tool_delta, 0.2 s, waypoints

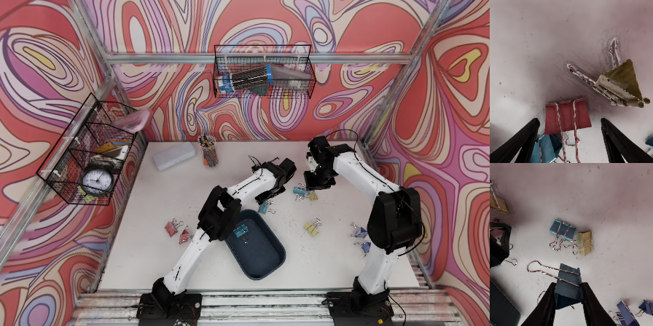R 263 766 505, -4 99 16, 99 2 13, 30. L 86 860 533, -9 95 31, 87 -8 49, 76. Camera 884, 0 77 64, 100 0 0

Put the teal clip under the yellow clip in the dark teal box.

R500500500500500500484 L501499503501501500499
